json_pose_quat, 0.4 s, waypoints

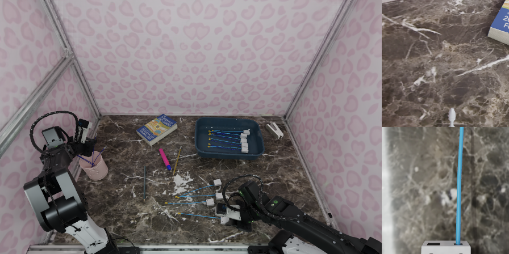R 119 -136 46, 6 53 -85, 99 -11 0, 24. L 427 447 158, 78 -26 -57, -32 -95 1, 1. Camera -133 39 890, 66 -3 -75, -2 -100 3
{"right": {"position": [0.119, -0.136, 0.046], "rotation": [0.185, -0.716, -0.641, -0.206], "gripper": 0.024}, "left": {"position": [0.427, 0.447, 0.158], "rotation": [0.078, 0.876, -0.139, 0.456], "gripper": 0.001}}

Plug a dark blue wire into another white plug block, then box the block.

{"right": {"position": [0.168, -0.102, 0.093], "rotation": [0.247, -0.765, -0.573, -0.159], "gripper": 0.012}, "left": {"position": [0.456, 0.424, 0.262], "rotation": [0.060, 0.860, -0.191, 0.469], "gripper": 0.000}}
